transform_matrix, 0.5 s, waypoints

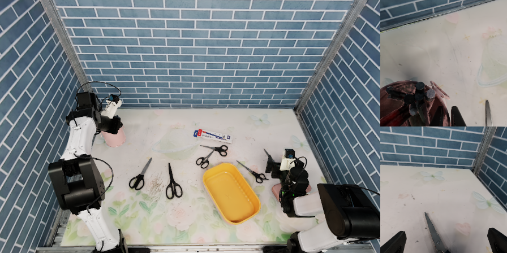R 358 -338 99, 96 -16 -23, -13 -98 14, 88. L 474 364 186, 58 -27 -77, -36 -93 7, 8. Camera -118 78 887, 64 -2 -77, -1 -100 2
right matrix: 0.246 -0.129 0.961 0.358 0.107 -0.981 -0.159 -0.338 0.963 0.142 -0.227 0.099; gripper: 0.088
left matrix: 0.736 -0.356 0.575 0.474 -0.237 -0.932 -0.273 0.364 0.634 0.065 -0.771 0.186; gripper: 0.008

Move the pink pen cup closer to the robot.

left matrix: 0.761 -0.001 0.648 0.446 0.009 -1.000 -0.013 0.362 0.648 0.015 -0.761 0.149; gripper: 0.000
